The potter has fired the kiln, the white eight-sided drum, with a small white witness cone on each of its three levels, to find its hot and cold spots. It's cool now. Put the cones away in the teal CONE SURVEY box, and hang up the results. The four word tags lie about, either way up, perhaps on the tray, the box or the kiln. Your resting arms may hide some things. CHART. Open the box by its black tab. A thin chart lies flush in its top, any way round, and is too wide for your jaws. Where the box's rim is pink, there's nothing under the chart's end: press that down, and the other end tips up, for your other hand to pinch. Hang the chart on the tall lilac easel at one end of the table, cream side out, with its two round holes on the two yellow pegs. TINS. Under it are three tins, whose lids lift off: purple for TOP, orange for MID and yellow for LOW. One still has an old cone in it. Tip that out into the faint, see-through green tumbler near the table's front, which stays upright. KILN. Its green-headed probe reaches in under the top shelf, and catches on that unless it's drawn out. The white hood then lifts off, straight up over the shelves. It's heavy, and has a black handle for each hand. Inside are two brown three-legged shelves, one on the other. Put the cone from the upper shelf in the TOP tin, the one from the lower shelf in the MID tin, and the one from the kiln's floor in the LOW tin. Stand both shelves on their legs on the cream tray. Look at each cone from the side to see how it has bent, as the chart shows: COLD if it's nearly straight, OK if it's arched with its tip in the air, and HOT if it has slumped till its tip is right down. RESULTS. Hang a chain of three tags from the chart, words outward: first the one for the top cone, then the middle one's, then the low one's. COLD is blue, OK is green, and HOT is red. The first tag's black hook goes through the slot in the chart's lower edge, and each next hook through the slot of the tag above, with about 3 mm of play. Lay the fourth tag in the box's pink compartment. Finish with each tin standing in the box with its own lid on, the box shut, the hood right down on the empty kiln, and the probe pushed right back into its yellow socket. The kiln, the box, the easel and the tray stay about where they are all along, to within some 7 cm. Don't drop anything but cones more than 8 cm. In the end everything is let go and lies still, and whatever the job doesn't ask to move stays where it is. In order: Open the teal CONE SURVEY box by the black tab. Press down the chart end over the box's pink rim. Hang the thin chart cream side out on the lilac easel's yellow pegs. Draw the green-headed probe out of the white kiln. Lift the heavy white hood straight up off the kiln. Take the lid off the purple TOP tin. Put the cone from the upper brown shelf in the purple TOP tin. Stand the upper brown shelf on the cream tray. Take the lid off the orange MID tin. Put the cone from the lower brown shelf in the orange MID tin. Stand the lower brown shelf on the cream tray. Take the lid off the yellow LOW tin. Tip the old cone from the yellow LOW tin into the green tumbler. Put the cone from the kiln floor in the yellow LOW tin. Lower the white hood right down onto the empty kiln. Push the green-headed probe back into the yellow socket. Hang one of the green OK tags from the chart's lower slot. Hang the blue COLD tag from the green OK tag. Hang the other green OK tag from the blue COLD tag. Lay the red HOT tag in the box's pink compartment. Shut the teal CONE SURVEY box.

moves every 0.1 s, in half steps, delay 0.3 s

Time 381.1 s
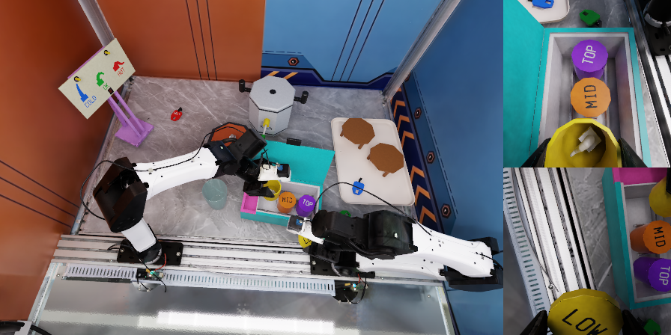C562 R542685295463591519530493595059 L520691336564576492483505402056

R490498507 L409484513549502541500
R490496505 L405480520551502543500
R492496502 L403480522551502543500
R492496502 L405478524551502543500
R496498500 L403480524549502545500
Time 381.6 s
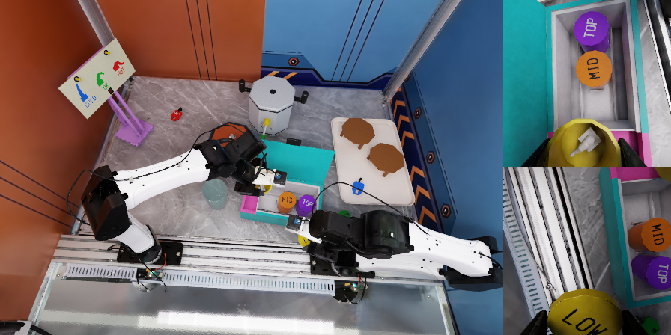C562 R541685296464591520532492594059 L509687336549586512477527406056

L401478526547502545500
L399482524545502547500
L397482524545502547500
L397488520545502549500
L395496518543500552500
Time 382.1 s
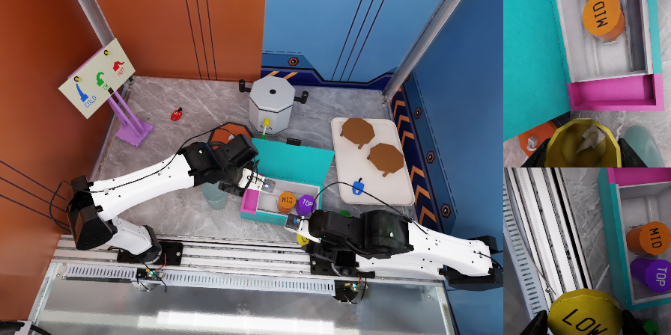C562 R541685296463591520532492594059 L496681339532588534466545417056

L413508513533498544500
L414518509527498542500
L418520509524498541500
L420518505524498539500
L434514506520496533500
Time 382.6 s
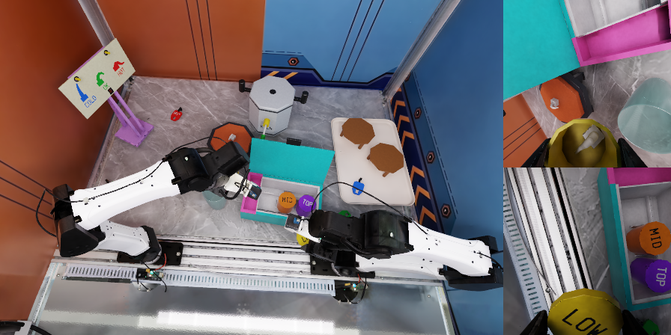C562 R541685296463591520532492594059 L486678341520584550456553428056

L440514506518496529500
L444516505516496527500
L442518501514498527500
L446514501514498527500
L446514501514498527500
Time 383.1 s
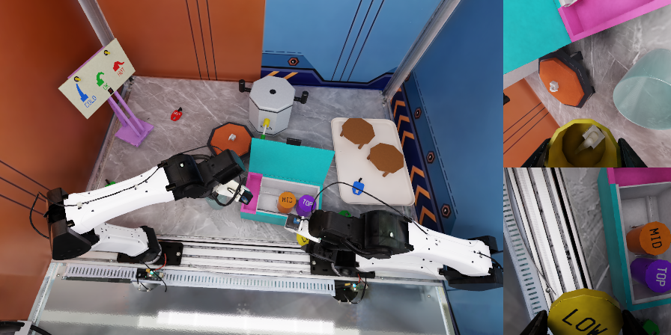C562 R541685296463591520532492594059 L480679341511581558449555433056

L446516501514496527500
L448518501512496525500
L454514503511496523500
L460512504509496519500
L462512504507496520500
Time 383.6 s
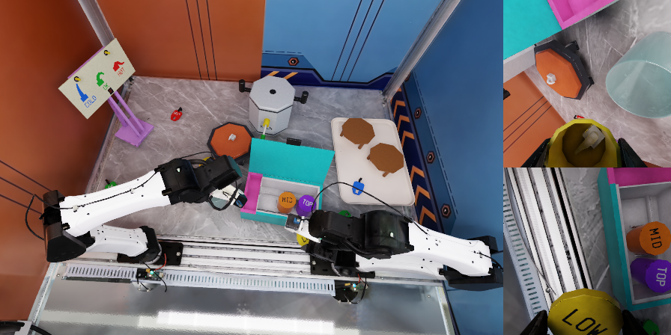C562 R541685296463591520532492594059 L476679340508579561445555436056

L464512504507496518500
L464512504507496518500
L470510502505496516500
L480504503505496512500
L488500503502498506500
